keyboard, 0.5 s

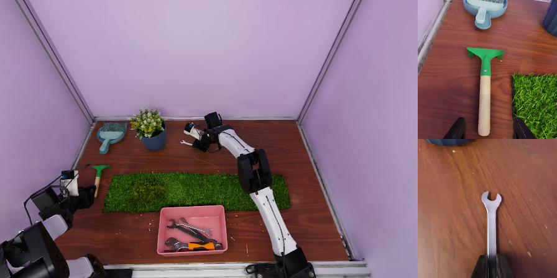R -63 844 674, -60 75 26, 37 -3 93, 8. L -473 780 397, 0 54 84, 99 -10 7, 46. Camera 859, 1 76 64, 100 -1 0

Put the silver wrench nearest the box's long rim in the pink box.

R> d2 r70 s34 q1 j1 x8 L> x1
